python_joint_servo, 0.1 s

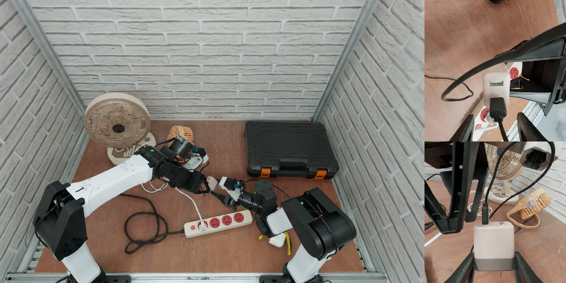R joints 23 96 18 67 -38 -19, 296 -71 122, 48 86 -16, 87 -45 20, 41. L joints -39 101 81 -44 26 -17, 276 -19 152, 1 -58 -81, -49 -71 50, 46. Camera -110 -55 881, 63 0 -78, 0 -100 0
right.servo_j([0.395, 1.679, 0.318, 1.171, -0.657, -0.328])
right.gripper.move(0.041)
left.servo_j([-0.684, 1.767, 1.409, -0.775, 0.457, -0.288])
left.gripper.move(0.046)

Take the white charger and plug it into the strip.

right.gripper.move(0.000)
left.servo_j([-0.689, 1.831, 1.476, -0.770, 0.450, -0.290])
left.gripper.move(0.045)
